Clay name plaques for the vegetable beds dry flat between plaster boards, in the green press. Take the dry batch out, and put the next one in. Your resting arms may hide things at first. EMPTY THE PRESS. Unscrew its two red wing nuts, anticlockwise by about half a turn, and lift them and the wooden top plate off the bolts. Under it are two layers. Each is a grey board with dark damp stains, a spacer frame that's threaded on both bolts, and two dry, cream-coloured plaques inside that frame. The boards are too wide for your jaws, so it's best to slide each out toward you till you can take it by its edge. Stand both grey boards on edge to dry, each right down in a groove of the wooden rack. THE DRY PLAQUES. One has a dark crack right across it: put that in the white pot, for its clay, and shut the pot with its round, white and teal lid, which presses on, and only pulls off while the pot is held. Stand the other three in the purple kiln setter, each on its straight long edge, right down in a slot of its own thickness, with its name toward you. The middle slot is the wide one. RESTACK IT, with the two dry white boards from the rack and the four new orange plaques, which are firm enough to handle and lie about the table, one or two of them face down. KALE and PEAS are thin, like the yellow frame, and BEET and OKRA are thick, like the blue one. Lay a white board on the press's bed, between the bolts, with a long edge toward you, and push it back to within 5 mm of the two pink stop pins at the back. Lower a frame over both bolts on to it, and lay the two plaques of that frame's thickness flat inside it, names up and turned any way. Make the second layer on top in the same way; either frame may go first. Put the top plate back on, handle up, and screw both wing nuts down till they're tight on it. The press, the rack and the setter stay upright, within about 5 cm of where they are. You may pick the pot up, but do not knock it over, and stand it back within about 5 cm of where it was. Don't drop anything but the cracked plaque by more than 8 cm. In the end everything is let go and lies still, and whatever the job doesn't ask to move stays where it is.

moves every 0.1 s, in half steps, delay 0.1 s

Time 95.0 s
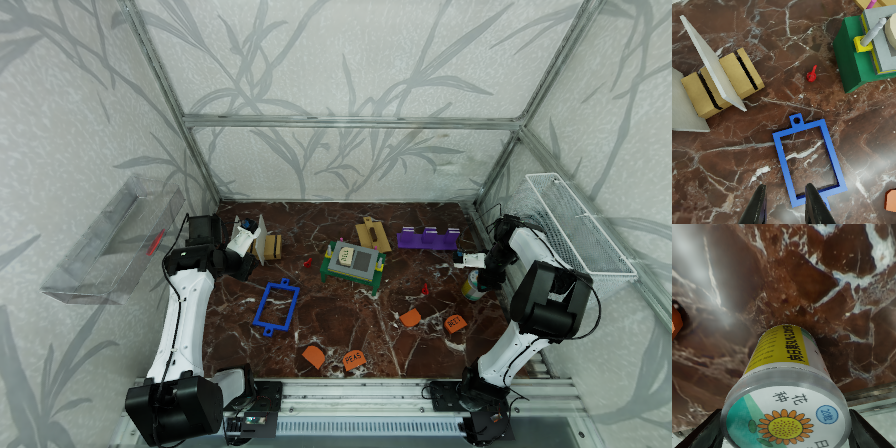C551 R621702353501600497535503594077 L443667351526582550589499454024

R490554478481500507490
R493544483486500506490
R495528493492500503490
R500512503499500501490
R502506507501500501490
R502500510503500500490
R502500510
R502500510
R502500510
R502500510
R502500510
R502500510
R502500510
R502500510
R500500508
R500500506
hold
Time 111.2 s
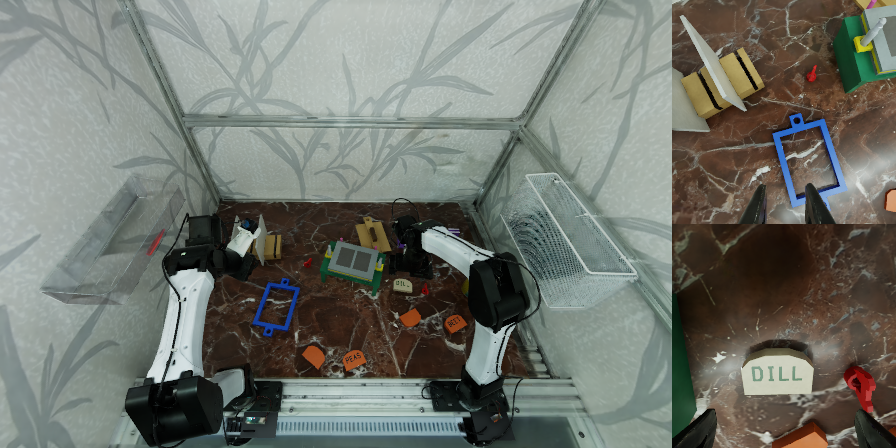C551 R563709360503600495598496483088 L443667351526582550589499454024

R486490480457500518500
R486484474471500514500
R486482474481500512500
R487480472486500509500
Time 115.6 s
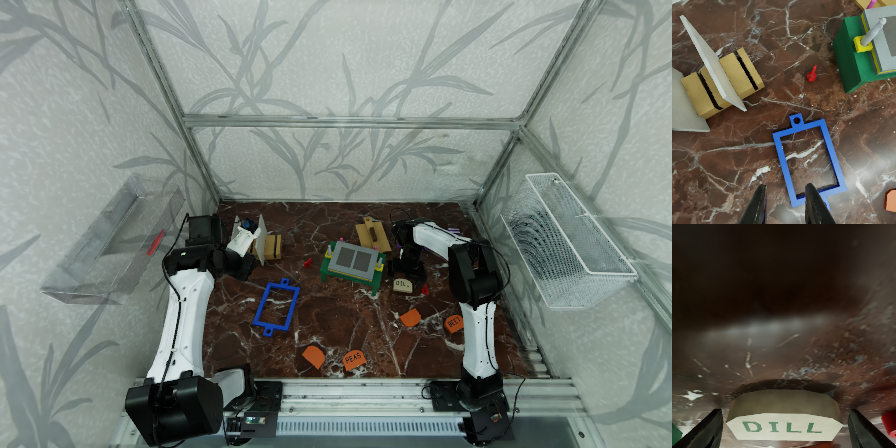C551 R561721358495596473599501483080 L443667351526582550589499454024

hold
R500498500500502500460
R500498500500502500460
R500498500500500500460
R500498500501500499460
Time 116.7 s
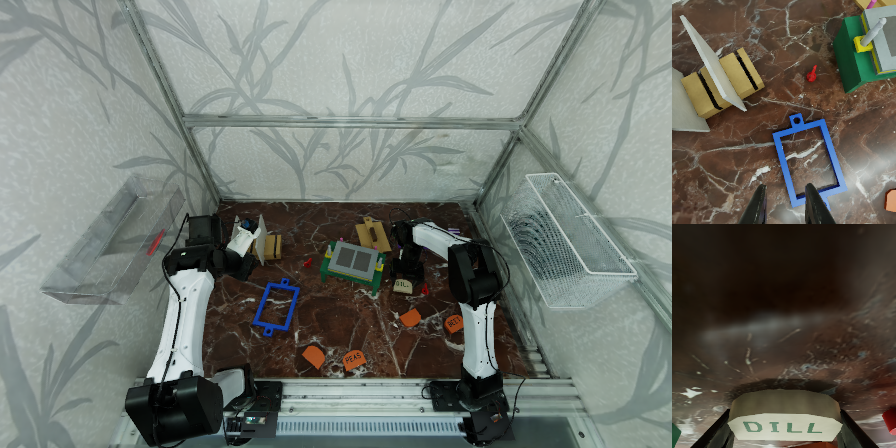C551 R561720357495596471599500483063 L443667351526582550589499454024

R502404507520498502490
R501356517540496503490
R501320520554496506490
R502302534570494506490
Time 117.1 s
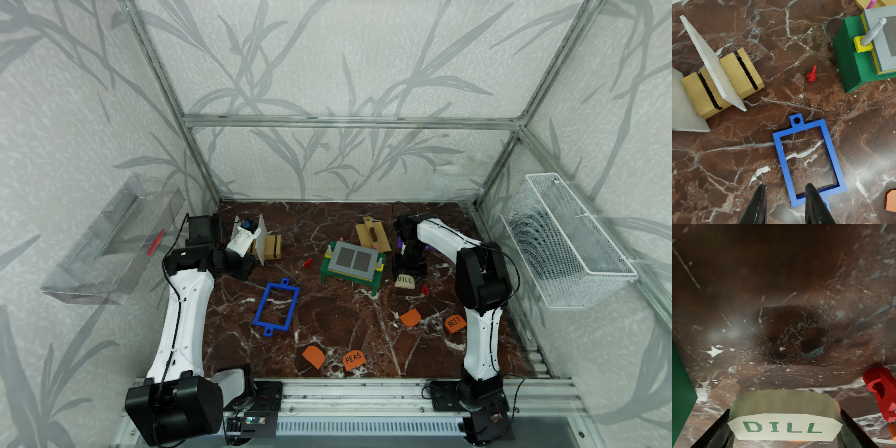C551 R561709358494598480599503485063 L443667351526582550589499454024

R504302544580494507490
R509322565587494505490
R510336584594492506490
R517366604596494503490
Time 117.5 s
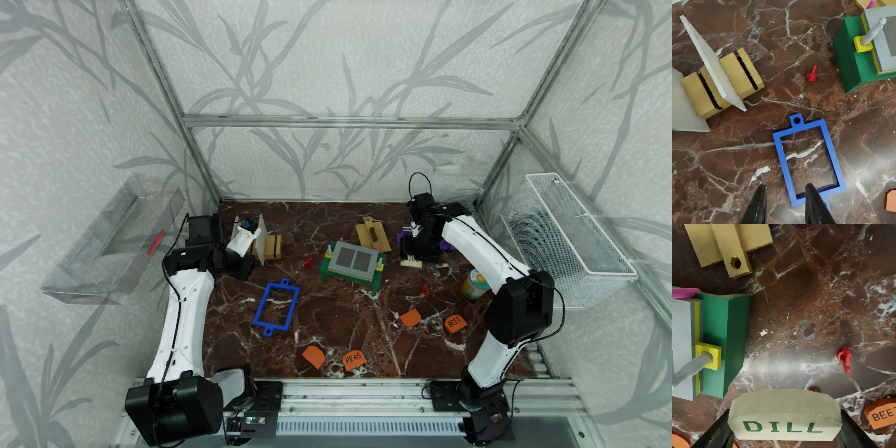C551 R561681362490598517599511491063 L443667351526582550589499454024

R523392618599496500490
R538430623596500498490
R550448630598502496490
R565456625597506493490
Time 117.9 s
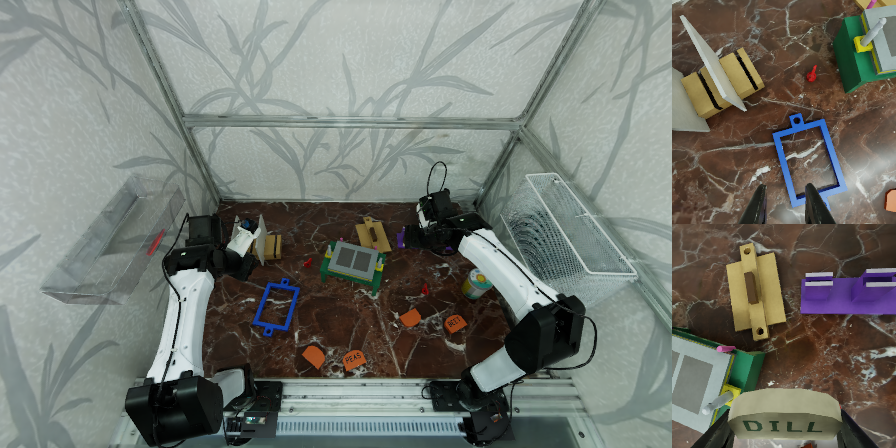C551 R564673373489585551599513500063 L443667351526582550589499454024

R569448621600506493490
R570436608602506492490
R571426598603508493490
R571422585599508492490
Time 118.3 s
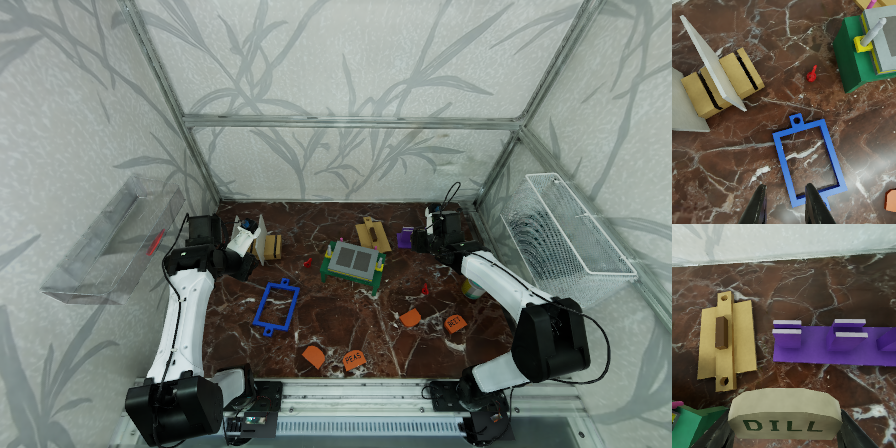C551 R574683384494567574600508501063 L443667351526582550589499454024

R572422575596508489490
R571446561580508489490
R566480549564508488490
R556498534545508492490
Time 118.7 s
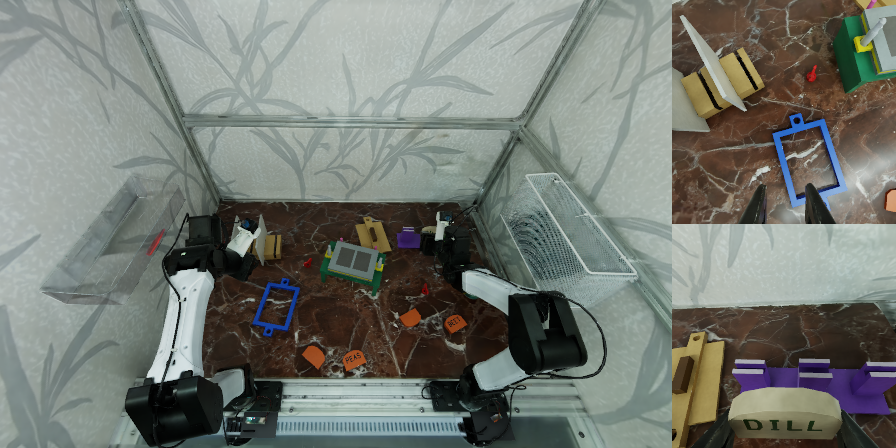C551 R585688390501544590600503498063 L443667351526582550589499454024

R544498526535506494490
R527468524532502497490
R515450522530500500490
R510442519527500500490
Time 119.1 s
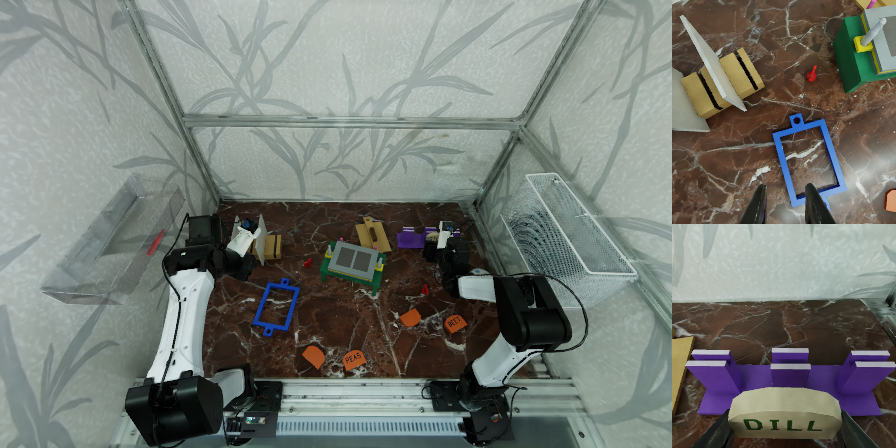C551 R591696392505539592600499495063 L443667351526582550589499454024

R508446518524500500490
R509452514520500499490
R509456514520500499490
R508460512517500499490
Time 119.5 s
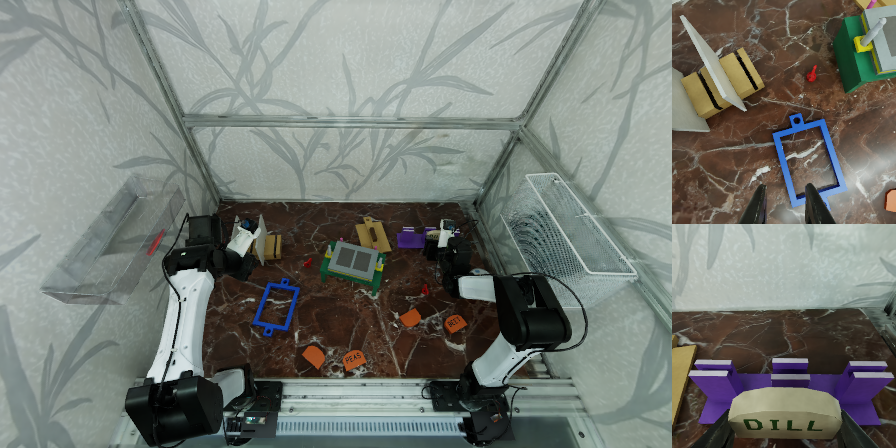C551 R591694393504535594600499496063 L443667351526582550589499454024

R505466510514500499490
R502476507510500501490
R500484506507500501490
R500490503
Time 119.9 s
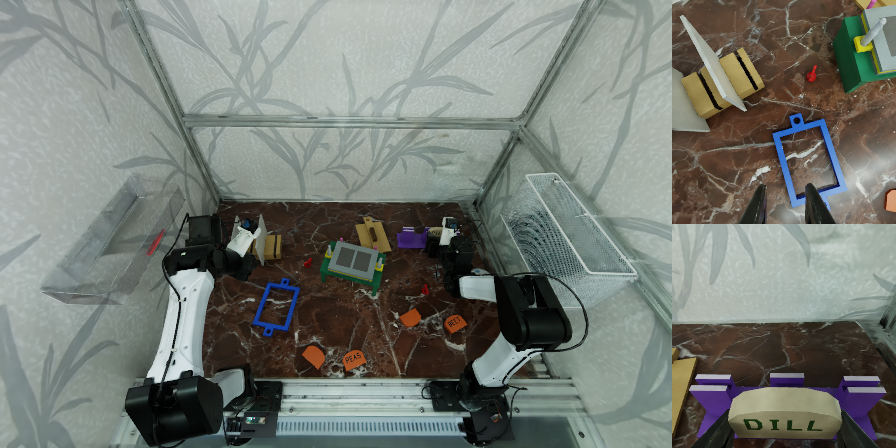C551 R592691394504529596600499496063 L443667351526582550589499454024

R501494501
hold
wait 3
R501510525
R504518544
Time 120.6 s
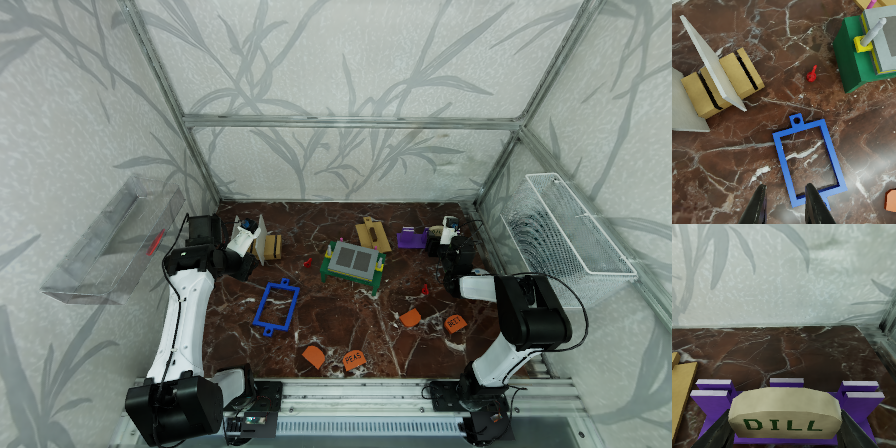C551 R592690394504528596600500495063 L443667351526582550589499454024

R503520548
R504526544
R502522537
R501518538
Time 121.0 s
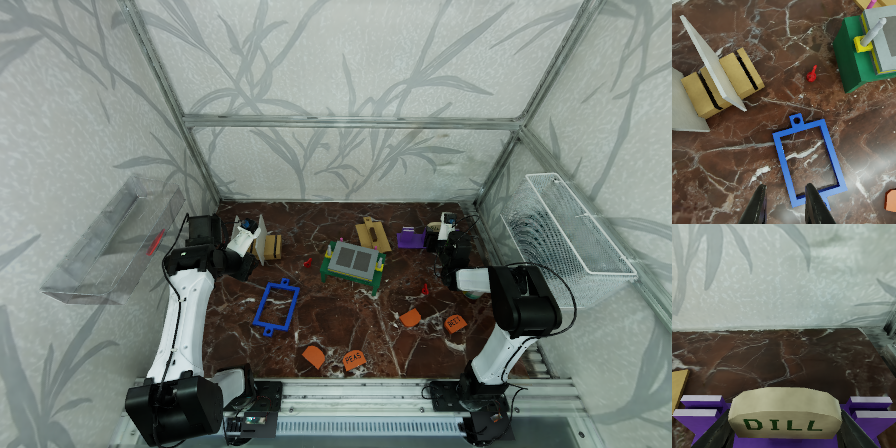C551 R593692401505528596600500495063 L443667351526582550589499454024

R502518534
R500518527
R501514520
R499518513
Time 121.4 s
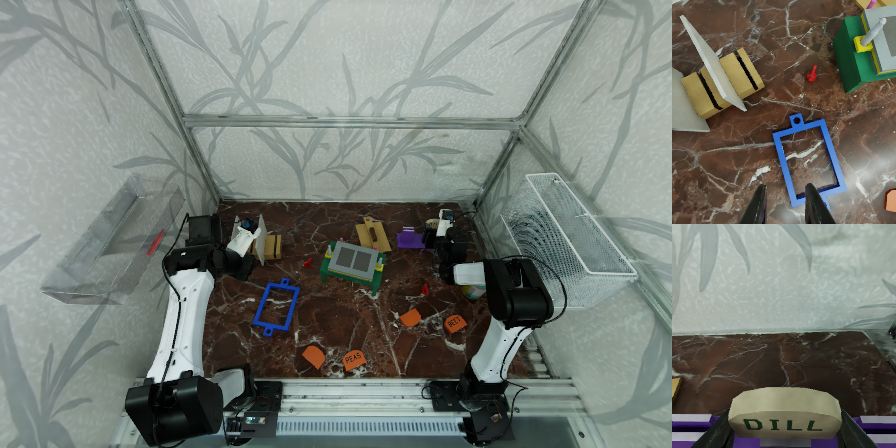C551 R593693406505528596600500495063 L443667351526582550589499454024

R500522508
R500528506
R500530506
R500524503
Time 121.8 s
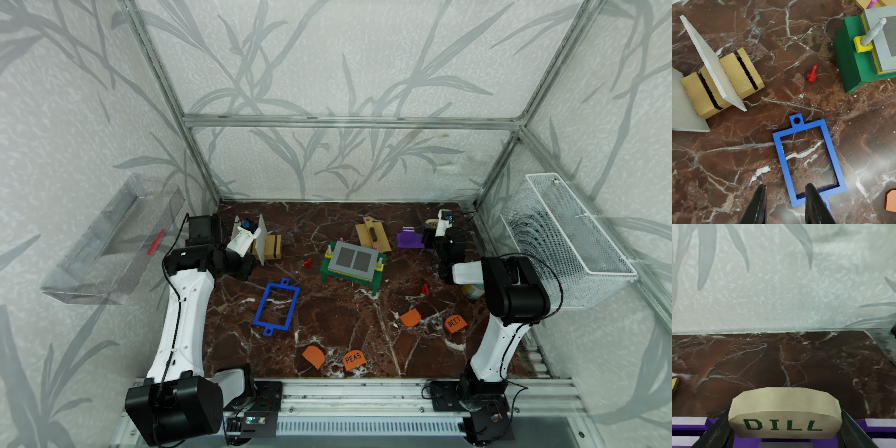C551 R593695407505528596600500495063 L443667351526582550589499454024

R500518503
R499514501
R499514501
R500516500
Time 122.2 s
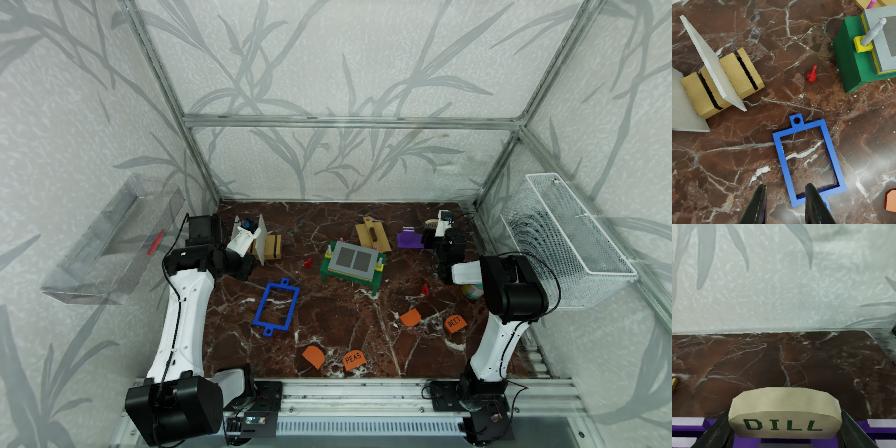C551 R593696407505527596600500495063 L443667351526582550589499454024

R500516500
R500516500
R500512500
R500504500
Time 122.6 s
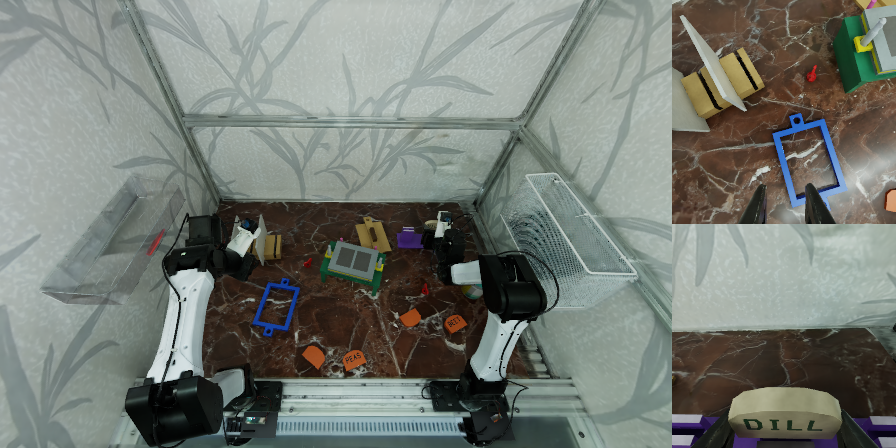C551 R593697407505528596600500495063 L443667351526582550589499454024

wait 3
R500506500
R500512500
R500518500
R501524499
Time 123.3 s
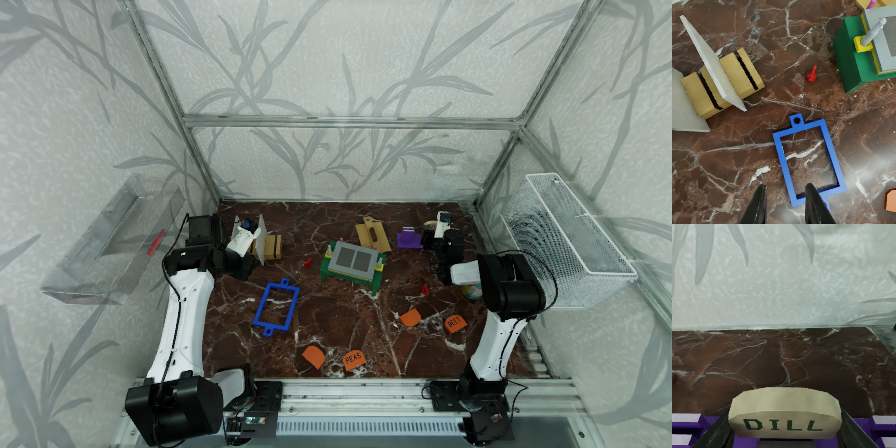C551 R593698407504528596600500495063 L443667351526582550589499454024

R501524499
R501522499
R501518496
R501514496
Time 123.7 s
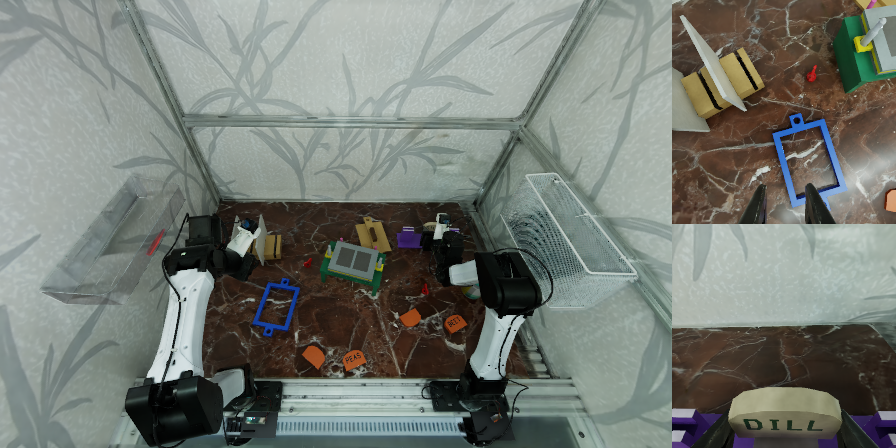C551 R593701408504527596600500496063 L443667351526582550589499454024

R501512496
R501510496
R501510496
R501510496
R501510496
R501510496
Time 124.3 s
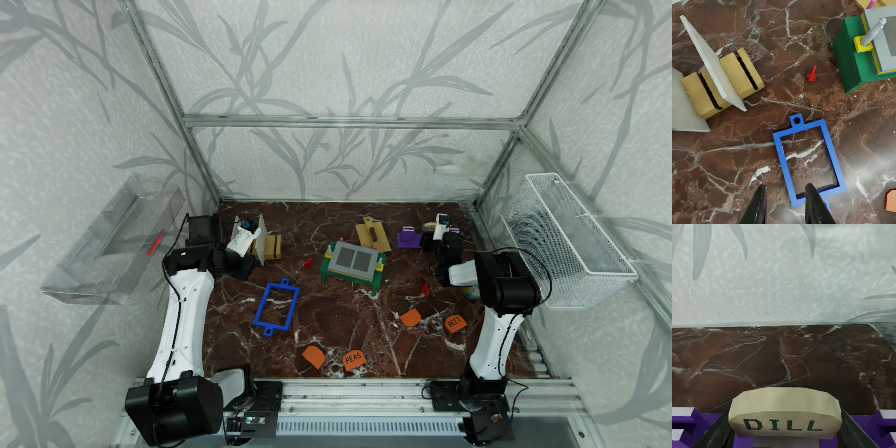C551 R593701408504527596600500496063 L443667351526582550589499454024

R501508496
R500504497
R500504497
R500504497
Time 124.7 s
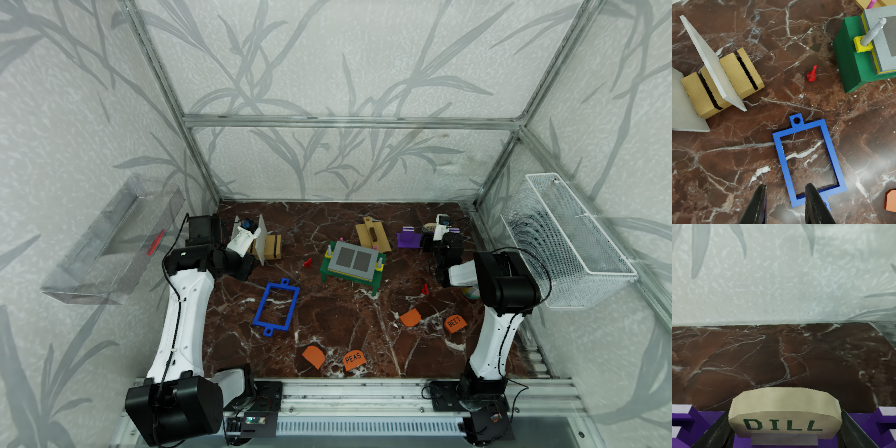C551 R593702407504527596600500495063 L443667351526582550589499454024

R500504497
R499504499
R499504499
R500504497
R499504499
R499504499
R500504497
R499504499
R499504499
R500504497
R500504497
R499504499
R500504497
R500506497499500499514 L502504513507480495540
R500508494499500499513 L503508527515462489540
R499508477496500499512 L524522516523444478522
R498496469 L544524505528434469500
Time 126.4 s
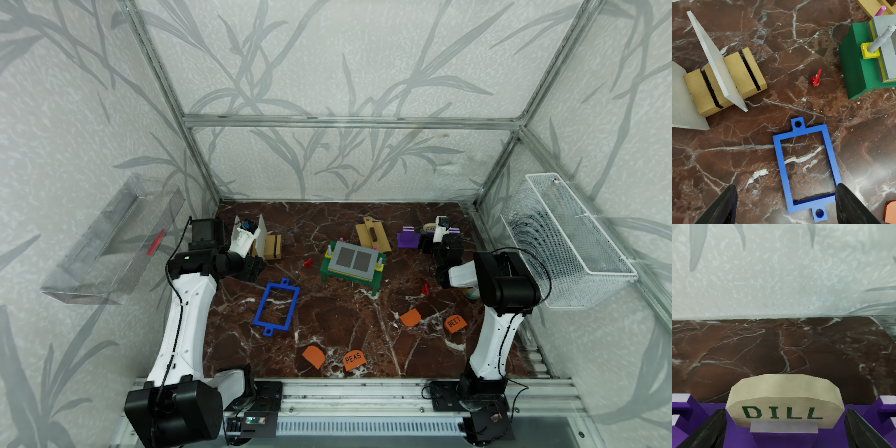C551 R593704406504530595600500495075 L444670352524581554592498462064

R494504444489496498500 L568520496536426457500
R490504430479494497500 L578512500541422445500
R489474423473488492500 L588502509546420428500
R487452424468484490500 L592492518546418412500
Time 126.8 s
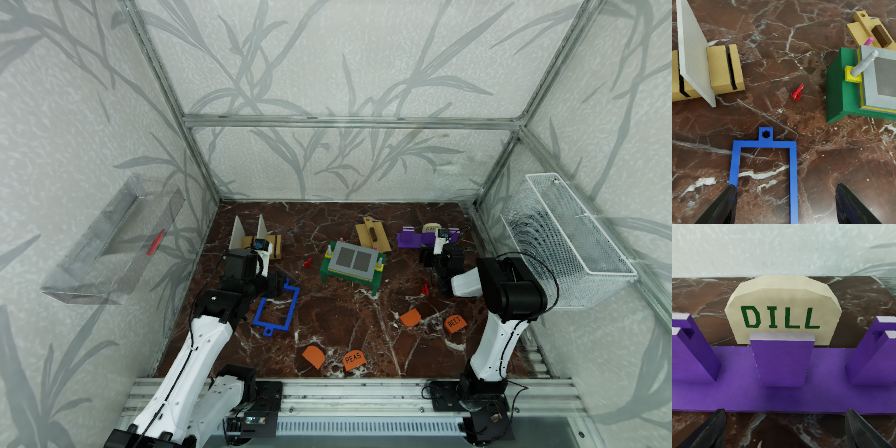C551 R593712394504544590600498496075 L460678346523570568597484483064

R485424430470480489500 L600488523543422401500
R485412433468476490500 L605488521539428390500
R485418427464474492500 L595490526534434391500
R486416426461472492500 L585492528531438391500
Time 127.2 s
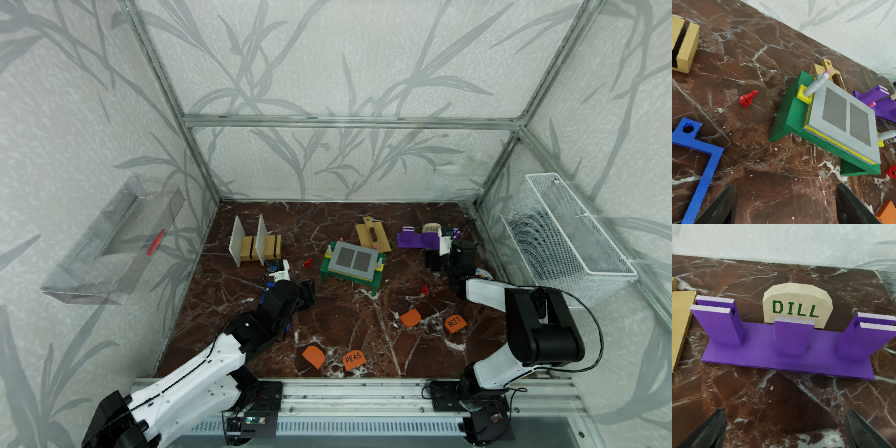C551 R591699382499556583600494505075 L480685343528550582586449502064

R485414412460470494500 L573484533528444394500
R482416398459468495500 L564476533530448395500
R481416383459466498500 L558468534530452395500
R480414375459464501500 L554472532528456396500
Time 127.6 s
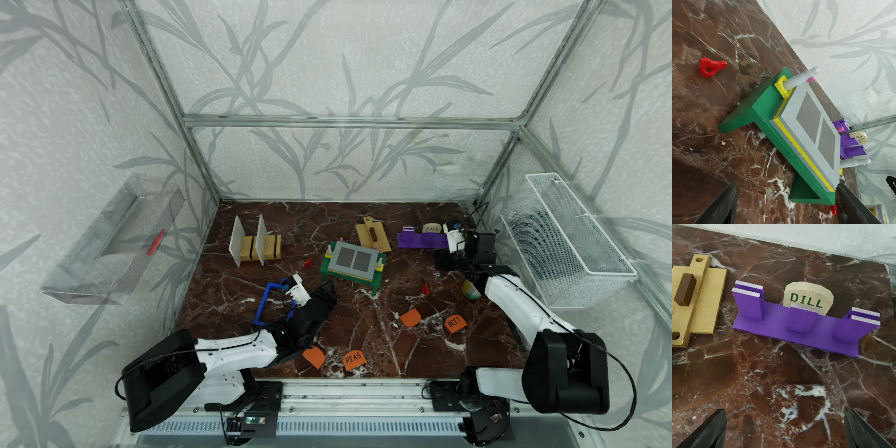C551 R590685370492569571598492519075 L495692345526534590558420513064

R484414383465464501500 L550494528523460408500
R486414390470466503500 L550508526521464417500
R488430417479468503500 L549512523519468431500
R490444440486472504500 L545514519517472440500
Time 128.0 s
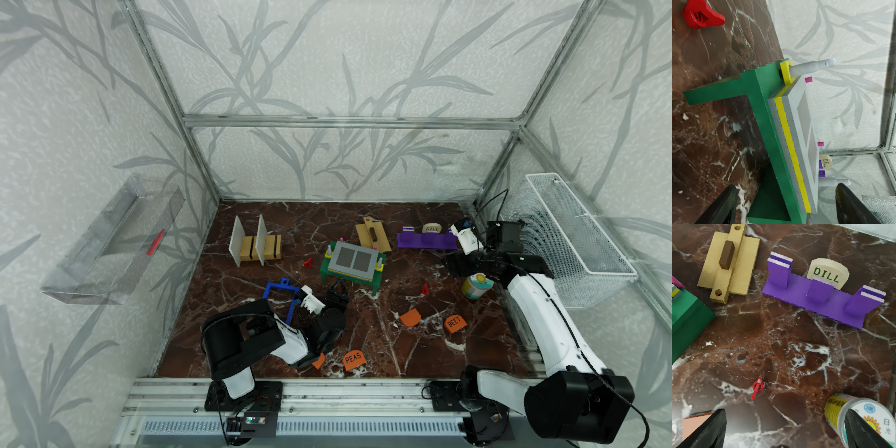C551 R590672355483580557594496533075 L504700349520520596527405515064

R490468464492478503500 L529508513513478455500
R490484481495484503500 L517508508510482468500
R493488493499488504500 L504502504507486480500
R495482503504492504500 L499498501505490486500
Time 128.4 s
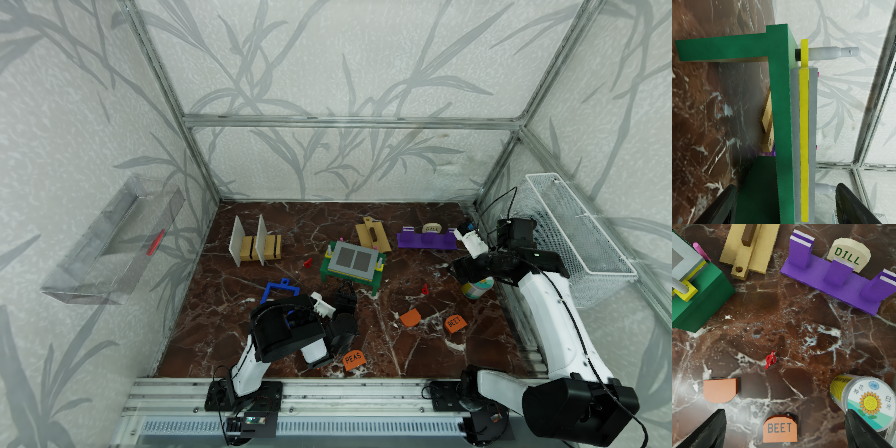C551 R590669348478585549591500541075 L511703351515512598508401511064

R495476509507494504500 L494498500504492493500
R495474512509496502500 L493500499501494496500
R496474513509496502500 L494502497
R496472513510496504500 L494504497
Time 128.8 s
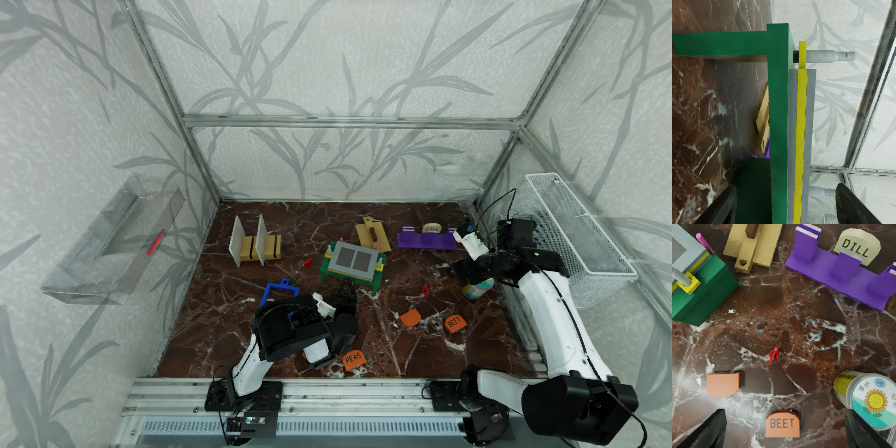C551 R590670347477585547591501542075 L511703351514510599503401510064

R496476513509498502500 L496504499
R498484509507498501500 L497504500
R497492506 L499504499
R499496504
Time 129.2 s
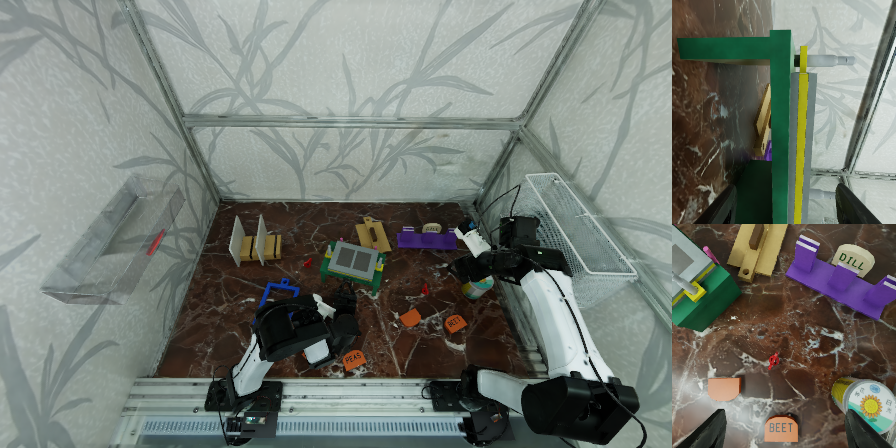C551 R589667348476584549590501543075 L510703351512510599503401510064

R500496503
R500498503
hold
hold
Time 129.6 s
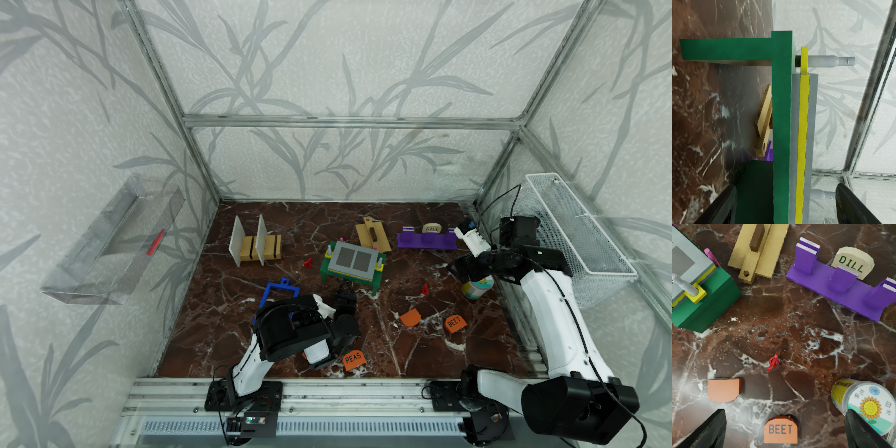C551 R589667349475583550590501543075 L510703351512510599503401510064

hold
hold
hold
L512500529
L520502556
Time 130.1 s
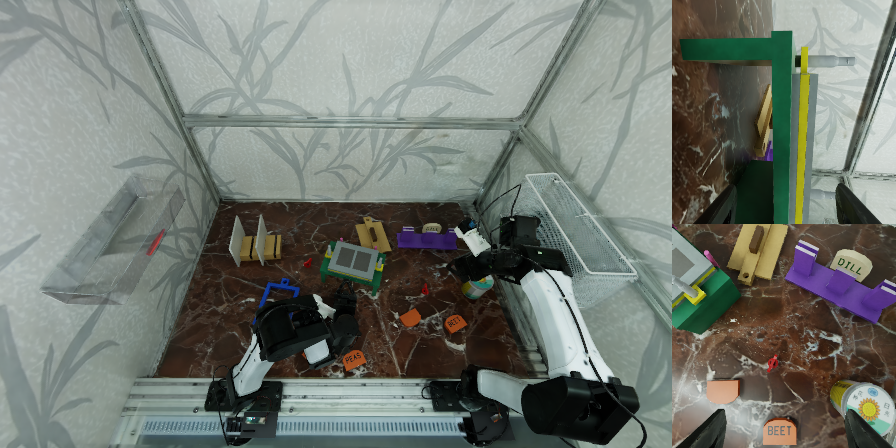C551 R589667349476583550590500543075 L510703351512510599503401510064

L520502550
L514506553
L517510544499506507500
L521510548499506507500
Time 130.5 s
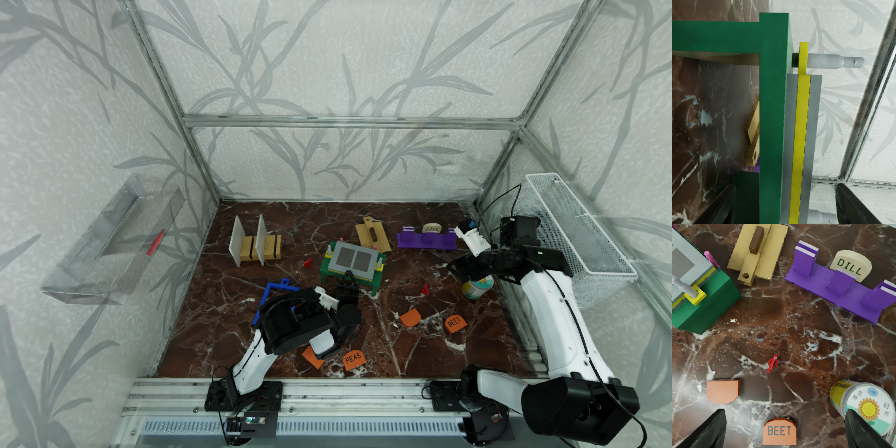C551 R589667349476583550590500543075 L513702359510509599499400509064

L515508540498506509500
L512512529498506509500
L511516523498506509500
L510518522498504509500
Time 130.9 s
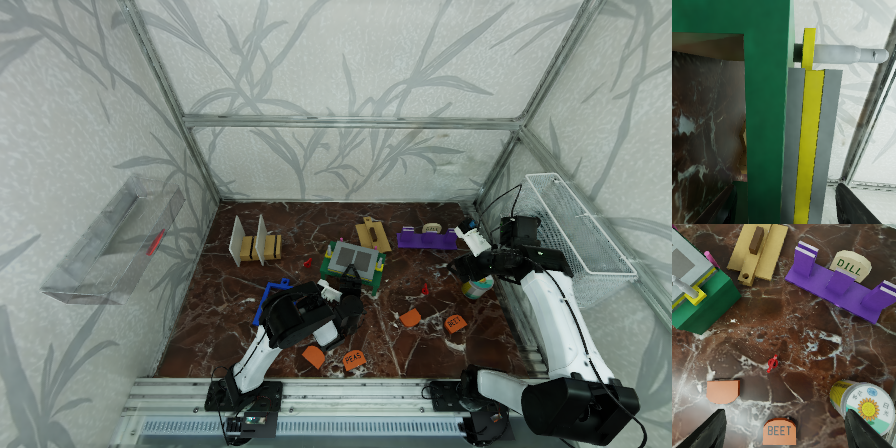C551 R589667349476583551590500543075 L515703365511509599499400509064

L505516518499504507500
L503514511499502507500
L502518507499502507500
L502518507
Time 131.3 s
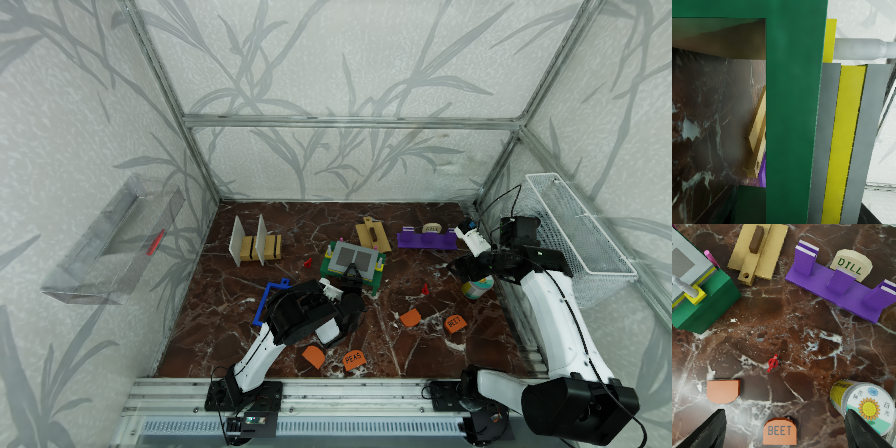C551 R589667349476583550590500543075 L516706367511510599500400510064

L500516506
L499516504500502506500
L497516503499502507500
L497516503498502509500
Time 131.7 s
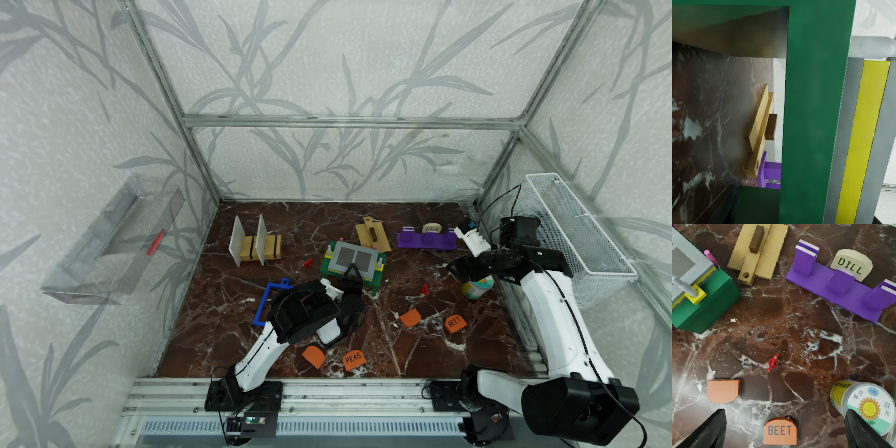C551 R589667349476583550590500543075 L516706367511508599498400508064

L497516503496502510500
L497516503496502510500
L497516503496502510500
L497516503496502510500
L499514501496502507500
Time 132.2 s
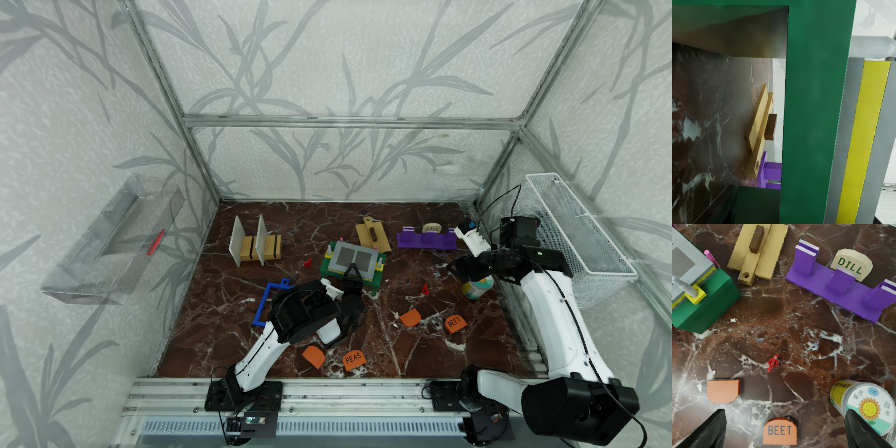C551 R589667349476583550590500543075 L516706367512508599499400508064

L499514501496502507500
L495514490496502507500
L493514481497502506500
L487514467496502504500
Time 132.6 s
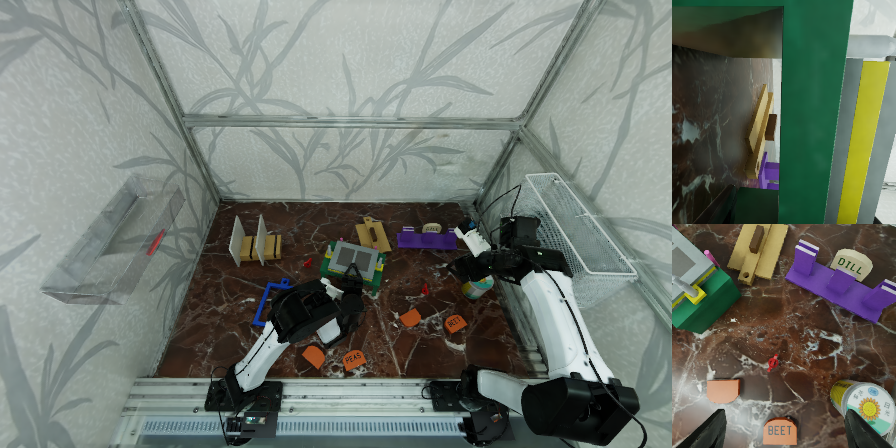C551 R589667349476583550590500543075 L516706367512508599500400508064

L483514453496502504500
L480514447496498504500
L478512443495498506500
L482500457495496506500
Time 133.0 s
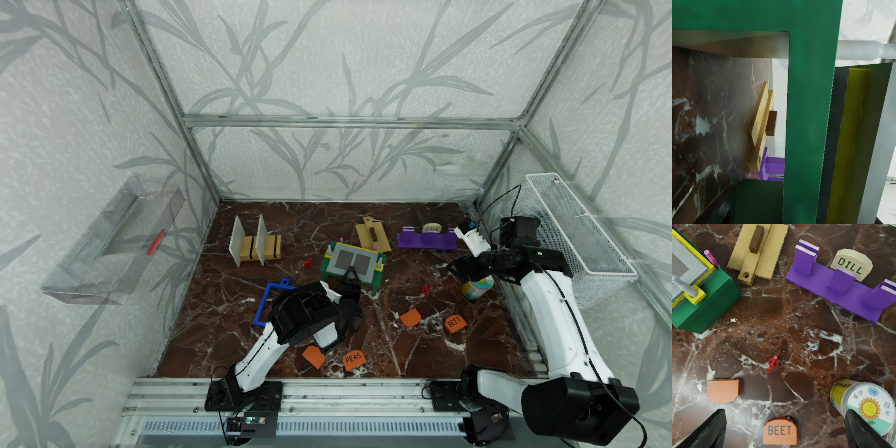C551 R589667349476583550590500543075 L515706363514507599500400507065

L484486470495496506500
L489474482496496504500
L491464486
L489464474
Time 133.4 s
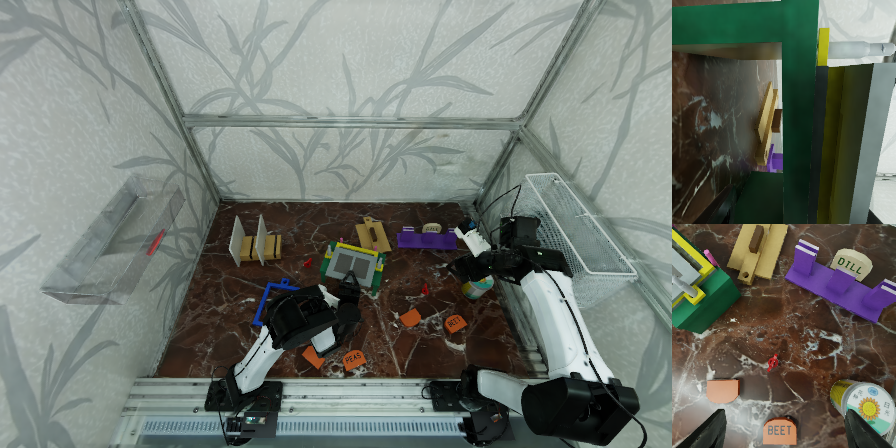C551 R589667349476583550590500543075 L514706360514510598505401510065

L487466464501496493500
L488466465505496488500
L489456479505484486500
L490444491508474485500
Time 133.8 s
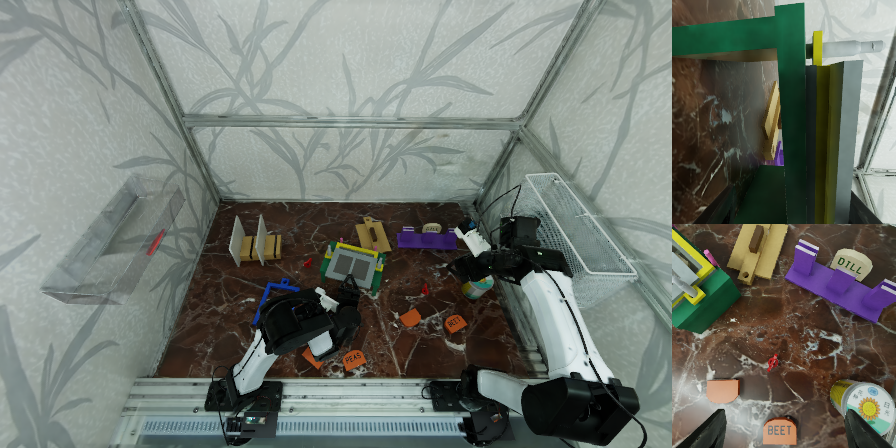C551 R589667349476583550590500543075 L513706356514513598510401512065

L490434496509464484500
L490426499510460482500
L490434499512468481500
L487446496510478482500
